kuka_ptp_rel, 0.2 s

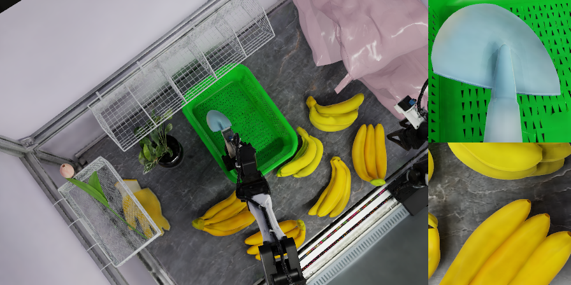R joints -17 49 55 -75 -24 -13, 180 -289 194, 44 30 -84, 6 -95 -30, 67. L joints -24 110 66 6 -9 -7, 481 122 85, 76 -17 -63, -21 -98 1, 18. Camera 336 292 1587, 12 -9 -99, -62 -78 0

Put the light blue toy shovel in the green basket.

R: GRIP(68.1)
L: PTP_REL {A1 -0.55, A2 5.08, A3 2.37, A4 2.89, A5 -1.54, A6 -0.13}
L: GRIP(0.0)
